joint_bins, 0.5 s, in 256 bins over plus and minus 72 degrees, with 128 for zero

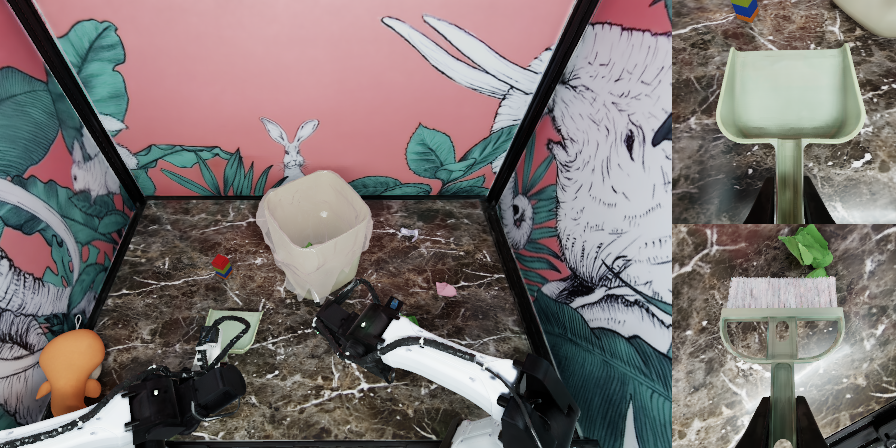R joints 54 82 61 -67 20 86, 186 -142 116, 28 -17 -94, -53 -85 -1, 18. L joints -64 49 28 -47 -38 -53, 166 187 96, 67 -2 -74, -5 -100 -2, 18. Camera -104 -57 912, 63 -1 -78, -1 -100 0

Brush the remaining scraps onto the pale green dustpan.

102 128 133 125 115 108 10 107 146 132 139 126 124 13
